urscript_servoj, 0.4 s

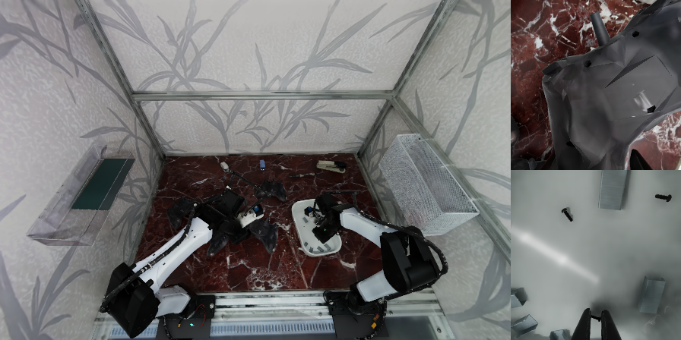R joints 15 91 48 -43 -2 -19, 247 -227 22, 5 6 -100, 56 -83 -2, 7. L joints -35 77 60 -50 13 25, 229 94 148, 18 -40 -90, -90 -44 1, 52. Camera -82 64 912, 62 -2 -79, -2 -100 0
servoj([0.2660, 1.5957, 0.8322, -0.7553, -0.0376, -0.3340]) # right
rq_move(235) # right
servoj([-0.6066, 1.3480, 1.0504, -0.8695, 0.2215, 0.4433]) # left
rq_move(111) # left

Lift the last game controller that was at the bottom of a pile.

servoj([0.2539, 1.5832, 0.8282, -0.7490, -0.0559, -0.7041]) # right
rq_move(255) # right
servoj([-0.5428, 1.4007, 1.1649, -1.0032, 0.4477, 0.8855]) # left
rq_move(224) # left
